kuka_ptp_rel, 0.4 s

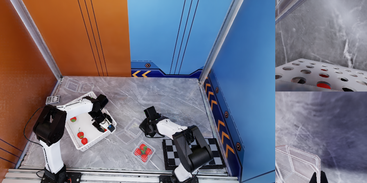R joints 27 92 45 -19 -13 65, 284 -122 28, 26 37 -89, -52 -72 -45, 5. L joints -25 113 75 -55 21 104, 282 105 30, -20 -31 -93, -78 63 -5, 52. Camera -141 -108 920, 64 3 -77, 3 -100 -1

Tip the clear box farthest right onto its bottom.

R: PTP_REL {A1 0.07, A2 -0.14, A3 -0.13, A4 -0.08, A5 0.04, A6 0.02}
R: GRIP(22.4)
L: PTP_REL {A1 -0.04, A2 -0.13, A3 -0.18, A4 0.31, A5 -0.07, A6 -0.29}
L: GRIP(27.8)
